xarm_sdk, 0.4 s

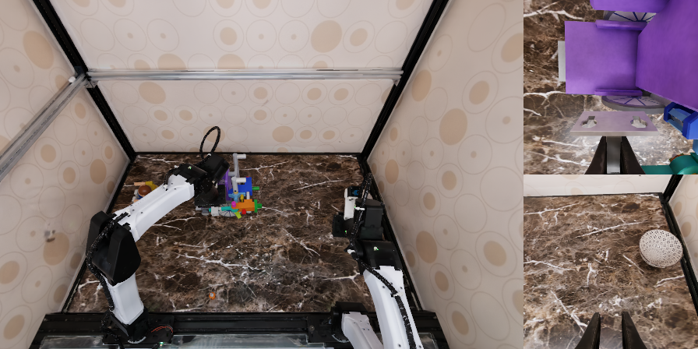R 278 -320 210, 76 -3 -65, -4 -100 0, 21. L 372 102 151, 33 -2 -94, 8 -100 5, 12. Camera -109 -58 888, 64 -1 -77, 0 -100 1
right.set_servo_cartesian([278.0, -320.4, 209.7, 179.9, -49.2, -2.4])
right.set_gripper_position(188)
left.set_servo_cartesian([372.0, 101.6, 150.5, 177.0, -18.9, 5.3])
left.set_gripper_position(103)

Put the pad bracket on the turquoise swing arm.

right.set_servo_cartesian([277.9, -320.3, 209.6, 179.9, -49.2, -2.4])
right.set_gripper_position(180)
left.set_servo_cartesian([371.7, 100.3, 151.5, 177.0, -19.4, 5.3])
left.set_gripper_position(237)
